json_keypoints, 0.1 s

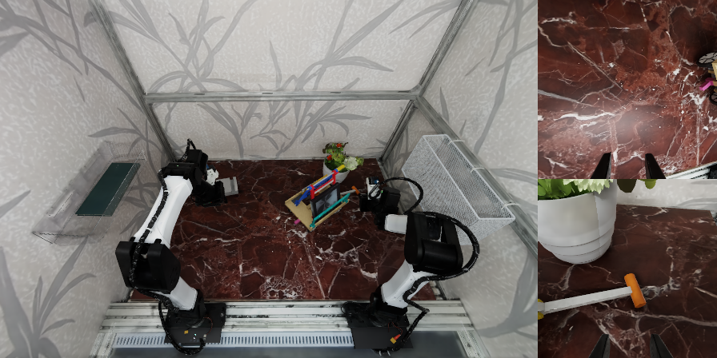R 449 -369 79, 86 4 -51, 8 -100 4, 29. L 330 227 216, 22 -32 -92, 8 -93 35, 24. Camera -119 46 888, 64 1 -77, 0 -100 -1
{"right": {"points": [346.3, -374.1, 140.8, 447.3, -344.4, 78.3, 451.0, -393.0, 80.3]}, "left": {"points": [304.2, 266.4, 326.5, 332.1, 207.1, 223.6, 328.7, 247.8, 208.5]}}

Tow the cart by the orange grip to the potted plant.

{"right": {"points": [346.5, -374.0, 141.8, 447.8, -343.4, 80.2, 452.0, -392.4, 82.4]}, "left": {"points": [304.4, 266.3, 326.5, 332.3, 206.9, 223.7, 328.9, 247.9, 208.5]}}
